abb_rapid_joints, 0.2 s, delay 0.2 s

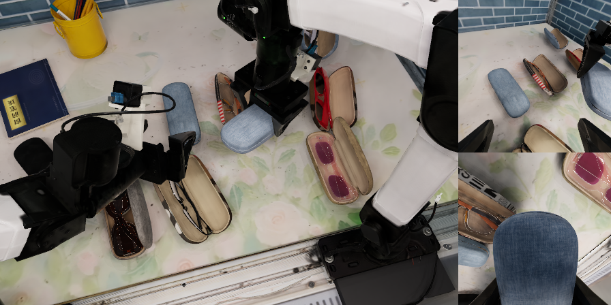R joints 28 92 74 -74 -5 86, 232 -165 134, -9 9 -99, -86 -51 3, 62. L joints -57 74 29 21 -13 -19, 234 5 153, 67 -63 -40, -60 -77 20, 88. Camera -143 -11 694, 50 -12 -86, -25 -97 -1
T_ROB_R: MoveAbsJ [27.7,91.7,73.7,-74.1,-4.7,86.2], vmax, fine, tool0;
T_ROB_R: g_MoveTo 61.8;
T_ROB_L: MoveAbsJ [-57.5,74.4,28.7,21.3,-13.3,-18.6], vmax, fine, tool0;
T_ROB_L: g_MoveTo 88.3;

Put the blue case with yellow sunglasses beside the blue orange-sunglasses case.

T_ROB_R: MoveAbsJ [29.6,98.5,88.3,-80.4,-4.1,81.0], vmax, fine, tool0;
T_ROB_R: g_MoveTo 44.7;
T_ROB_L: MoveAbsJ [-49.1,75.1,37.8,-3.4,-14.1,-28.1], vmax, fine, tool0;
T_ROB_L: g_MoveTo 88.8;
